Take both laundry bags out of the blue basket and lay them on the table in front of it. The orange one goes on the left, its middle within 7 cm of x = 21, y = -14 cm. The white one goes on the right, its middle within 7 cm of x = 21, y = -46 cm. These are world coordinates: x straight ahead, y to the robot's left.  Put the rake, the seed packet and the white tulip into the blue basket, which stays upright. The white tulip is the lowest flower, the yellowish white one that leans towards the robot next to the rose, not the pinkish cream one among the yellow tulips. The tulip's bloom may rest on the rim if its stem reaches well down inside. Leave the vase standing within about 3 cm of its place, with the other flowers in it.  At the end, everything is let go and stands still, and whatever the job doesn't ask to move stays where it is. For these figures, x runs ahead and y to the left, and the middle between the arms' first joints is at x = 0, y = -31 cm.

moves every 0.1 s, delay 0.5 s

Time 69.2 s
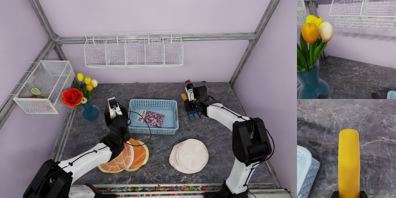C551 R557699398483573566596499526019 L451658373465503594594506534050

R452491494501479502490 L489501499498495512500
R451495492500479502490 L489501499498494513500
R455495492500480502490 L490503499498495512500
R452494490501479502490 L489504499497495512500
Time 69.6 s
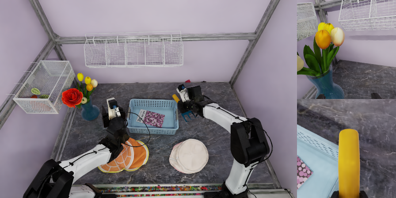C551 R545696396471572563590499543019 L447657372459499591590519540050

R451493490501478502490 L489503498497495512500
R455492491501480503490 L490502499498495511500
R453493490500479503490 L491502499497495511500
R451494488500478502490 L490502499497495511500
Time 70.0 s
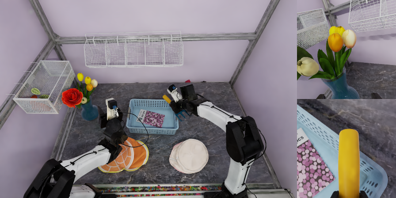C551 R532696395459571557581499559019 L442656370453496588584530546050

R456495489500479502490 L491501499497495509500
R460507487500481502490 L491502499497495510500
R465520487499483502490 L491503499496495510500
R473520490499486502490 L492504500497496509500
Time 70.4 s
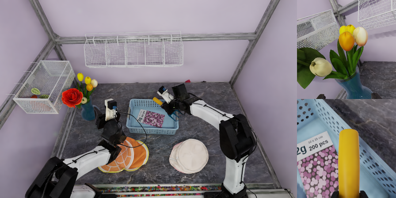C551 R520696394449571549568499573019 L438656369448493585576540550050

R478525494500489503490 L493503500497496508500
R481521498502491505490 L495503500497497507500
R483518500504492505490 L496503500497498507500
R484520497503492505490 L497503501498498506500
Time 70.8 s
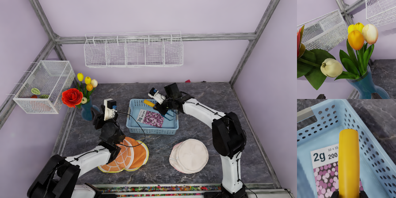C551 R508698392442571539555499584019 L435655367442491581569549554050

R487516495501493504490 L499504502498499504500
R488513495501494504490 L499505503499500504500
R489509495501495504490 L499504502499500504500
R490509495501496504490 L499504502499500503500
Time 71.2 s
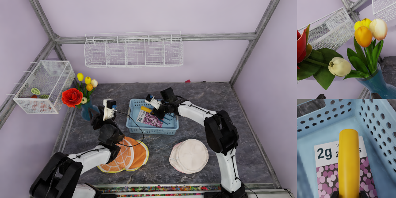C551 R504708391440573533548500588019 L432655366438490578562555556050

R490510494500496503490 L500505503499501503500
R491510494500496503490 L500505503499501503500
R491509494500496503490 L500505503499501503500
R491508493500496503490 L501505503499501503500
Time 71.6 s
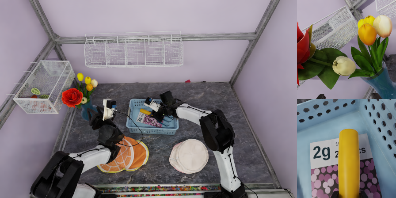C551 R503715391439572531545500589019 L430654366436489576558559556050

R491508493500496503490 L501505503499501503500
R491505493500496503490 L501506504
R491503493500496503490 L502506504
R491501493500497503490 L502506504
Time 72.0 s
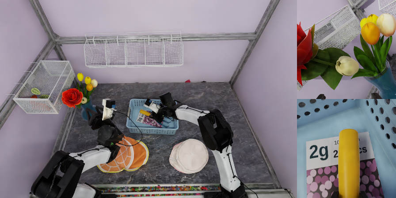C551 R503718392438572532545499589019 L430654365435489575556560557050

R491500493500497503490 L503506504
R491500492499497503490 L502505503
R492500492499497503490 L502501503
R493499493499497503490 L502499502
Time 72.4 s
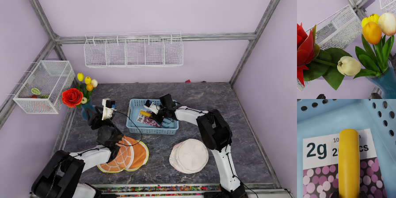C551 R503720392438572532545499589019 L429654365435489575555561557050

R496499496499498502490 L503498502
R498498499 L502499501
R499498500
hold
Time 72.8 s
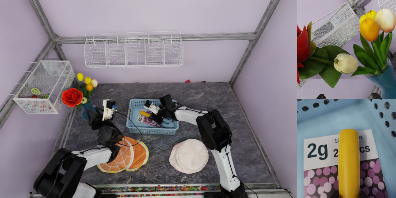C551 R502721391437571532544499590019 L429656366435489575554563556050

R500498501
hold
hold
R500499501500500500521
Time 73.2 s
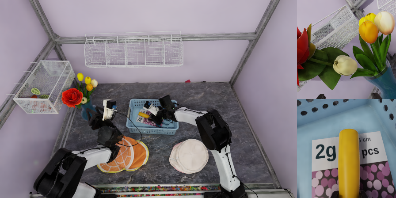C551 R501721390435570529542501591019 L429655366436488576555562556050

R500498501500500500521
R500499501500500500517
hold
R500498501
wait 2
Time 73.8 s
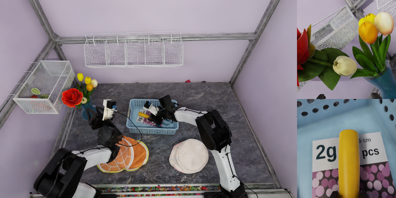C551 R501721390435570529542501591030 L430655366436488576555562556050

hold
hold
hold
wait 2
R503486498 L496499505
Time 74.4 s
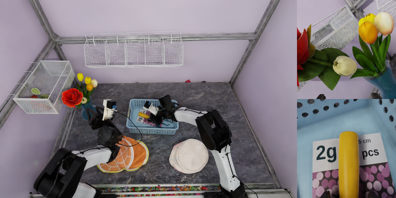C551 R500721390435570529542501591039 L430655366436488576555562556050

R504471498 L491498509500498500500
R505456497 L488496513
R504454499 L492494512501499499500
R504445500503500502506 L494491514502499499500
R505445499503500501506 L494490515
R507444496 L490489517502499499500
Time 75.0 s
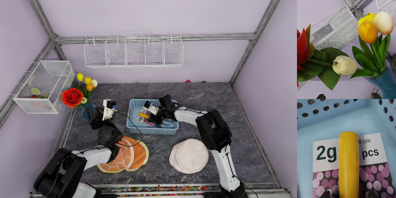C551 R501720389435571529542502591039 L429656366436488576554563556050

R507456495 L493490514
R514456493501502500500 L494491513
R520458491501503500500 L495493514
R523459491500504500500 L494493513
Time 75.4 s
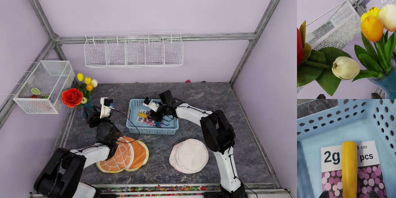C551 R501710389435571528542502591043 L425656369433489574552564556050

R527465492501506500507 L495492513503501499500
R528476492501507500507 L497492511503501499500
R527487491500508500500 L498492510503501499500
R525495492499508499500 L498491508503501499500
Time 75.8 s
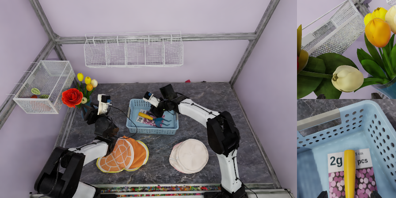C551 R502698388435570529542501591044 L422655372432489573551564557050

R522495496500508499500 L498490507503501498500
R519492499501507499500 L498491506503501498500
R517490499502507500500 L498491506504501499500
R517489499503507500500 L498490505504501499500
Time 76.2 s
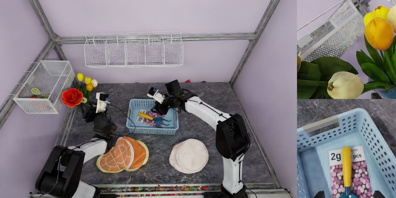C551 R508689387436569532545501589051 L419655374432490573551565557050

R517490498503506500500 L498490505504501499500
R516490500503506500500 L498489505504501498500
R513490502503505500500 L499489505504500498500
R510491503503505500500 L500489504504500498500
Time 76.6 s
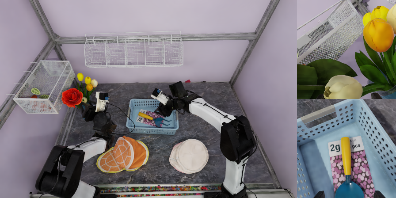C551 R512689385438571533549502587051 L419655376432490573551565556050

R508492502503504500500 L500489503504500499500
R508492502503504500500 L500491503504500499500
R507492502503504500500 L500491503504500499500
R507492501503503500500 L500492502504500499500
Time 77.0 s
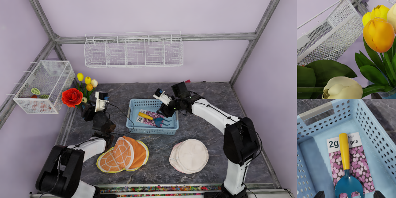C551 R515689383439571535551503586051 L418655376433490573551565556050

R506492502503503501500 L499493501503500499500
R504494502502502501500 L499495500
R502498502 L499497500
hold
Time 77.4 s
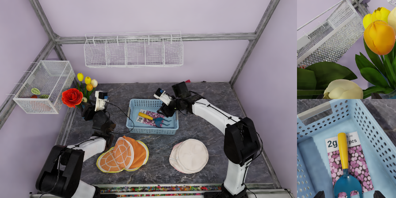C551 R516689384440571535552502585051 L418654377432490573551565556050

R500503500
R500503500
R500503499
R500503499
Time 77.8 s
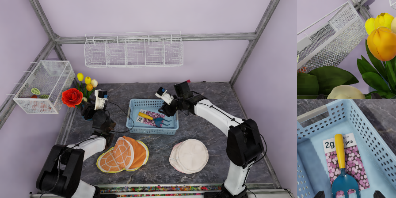C551 R518686384440570539555500584051 L418653377432489573552563558050

R500503499
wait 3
L500499499500500500473
L500499499500500500473
L500499500500500500485
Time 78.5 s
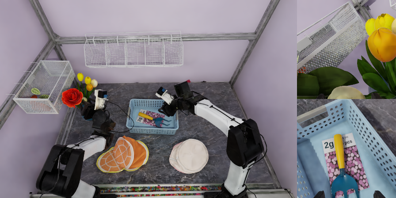C551 R518686384440570539555500584051 L418653377432489573552563558050

L500499499500500500494
L500499499500500500494
L500499499500500500494
L500500500500500500504
hold
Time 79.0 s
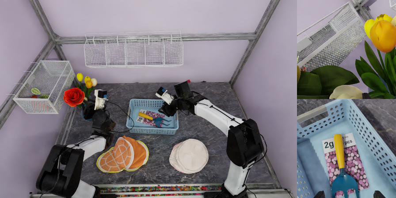C551 R518686384440570539555500584051 L418653377433488573552563558030

hold
hold
R507499498500502500500 L509492503497498503500
R515498496500504500500 L519482506495497506500
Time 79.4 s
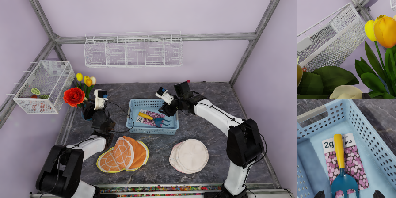C551 R518686384440570539555500584051 L418652377433488573552562558030

R521495494500506500500 L525472508494494508500
R523487494502507501500 L528472508491493510500
R516480497504506501500 L519484505490493509500
R514481499504506501500 L516483501490493509500
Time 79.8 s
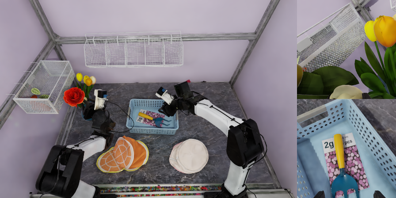C551 R518686384440570539555501583051 L418652377433488573552562559029

R515484499503506500500 L515478499491493508500
R515489498502506500500 L515477500492493507500
R517489497502507500505 L515474498493494507500
R517488497502507500505 L513473497492495507500
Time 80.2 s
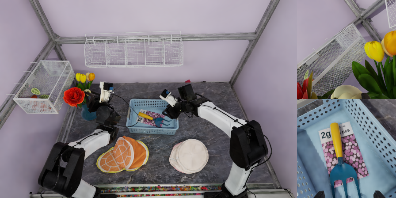C551 R524689382443572539559503581051 L426641380432485572548565559028

R516487498503506500500 L512475497492495507500
R516486499503506500500 L511471497493496506500
R516487498503506500500 L511470496493496506500
R514488498503506500500 L511473497493497506500
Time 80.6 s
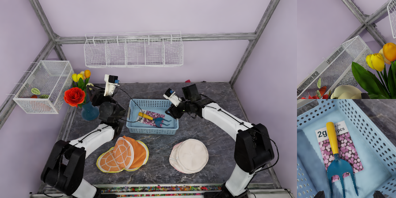C551 R528687381444571542562502578052 L431631380430484569542569559028

R515489497503506500500 L510472497493498505500
R515488498503506500500 L510471499492498505500
R515488499502506500500 L510473500492498505500
R516488499503506500500 L510472500492499505500
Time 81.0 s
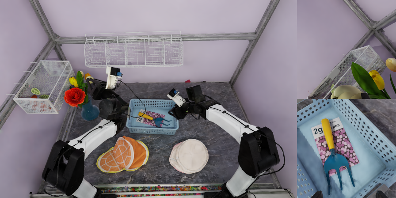C551 R533686380446571545566502575055 L435619379428482567538571559028

R517489497502507500500 L511476501491499505500
R519490495502507499500 L520483499491503506500
R519488496502507499500 L529489496491508506500
R519489496502507499505 L540501494491513505500
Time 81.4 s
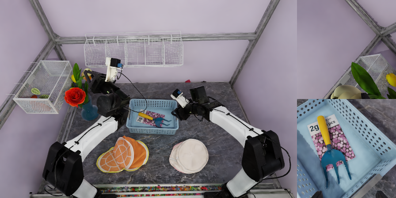C551 R537685378448571548569502572055 L437606376428481566536571560028

R519490495501507500505 L542504489493516502500
R518492494500507500500 L533512490496512492500
R517493494500506499500 L525522495497507485500
R516493493500506499500 L521532502496503480500
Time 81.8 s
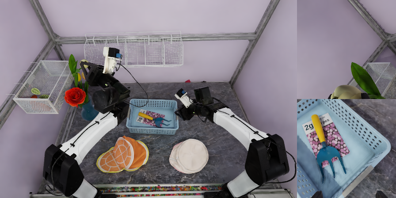C551 R542684378451571551573501569055 L439595374428480567537571560028

R516494493500506499500 L521535503496501477500
R516494493500506499500 L519535501497501475500
R516494494500506499500 L515537499498500474500
R515494494500505499500 L511547498497500474500
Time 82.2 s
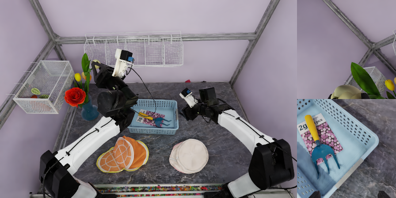C551 R547682377453570554576501565060 L451594370439484578548571552028

R515495494500505499500 L511559498496500472500
R514495493500505499500 L512576499494501470500
R510495494499504499500 L509576497493501475500
R509495494499504499500 L505583493493501471500
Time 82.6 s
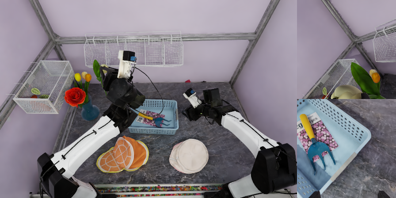C551 R551681376456570556579501561060 L456599371440497580564558550028

R509495495500504499500 L499584490493500469500
R511494495500505499500 L496583489494499468500
R510494496500504499500 L497568492495498475500
R509495496500504499505 L498560494496498479500
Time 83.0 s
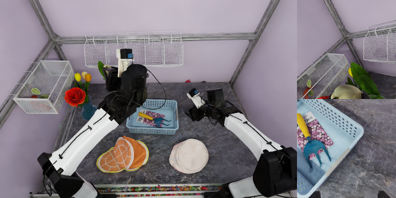C551 R555681375458569558581500559060 L459603373442505581574543551028

R509496496500504499505 L496549496499498478500
R508496495500503499500 L496538497501499482500
R508495495500503499500 L498537500502499480500
R508495495500503499500 L501540502503500479500
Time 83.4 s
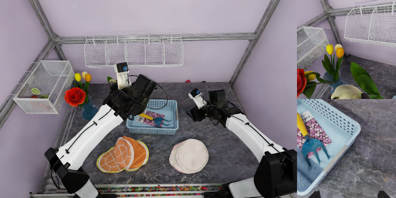C551 R557680374459570559582500557060 L460623372448523582585523547027

R507496495500503500500 L502537503502500482500
R507496495500503500500 L502539503502500482500
R507496496499503499500 L504539504502500479500
R505495496 L502535503502500483500
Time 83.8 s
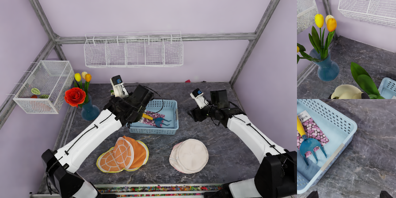C551 R558680374460570560583500555064 L459639370453536581588507548027

R505495496 L503537503502500481500
R505494497500503500500 L504539504503501480500
R505493497501503500500 L503535503502500482500
R505493497 L504537504502500484500
